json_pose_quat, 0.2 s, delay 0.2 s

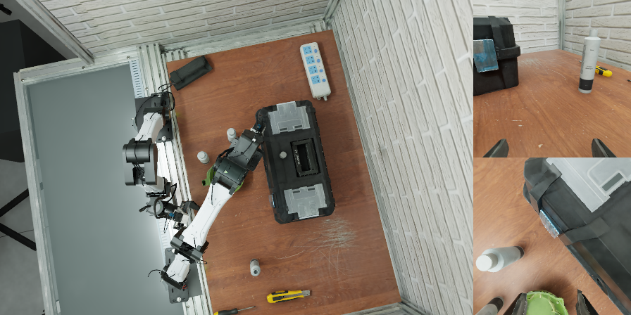R 318 109 226, 29 39 -87, 80 -60 0, 42. L 118 -119 83, 91 -42 -1, -42 -91 0, 70. Camera 260 -65 1332, 1 13 -99, 99 -12 -1
{"right": {"position": [0.318, 0.109, 0.226], "rotation": [0.112, -0.867, -0.430, -0.225], "gripper": 0.042}, "left": {"position": [0.118, -0.119, 0.083], "rotation": [0.151, 0.693, -0.155, 0.688], "gripper": 0.070}}

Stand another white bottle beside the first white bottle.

{"right": {"position": [0.267, 0.144, 0.219], "rotation": [0.124, -0.841, -0.481, -0.214]}, "left": {"rotation": [0.150, 0.693, -0.156, 0.688]}}
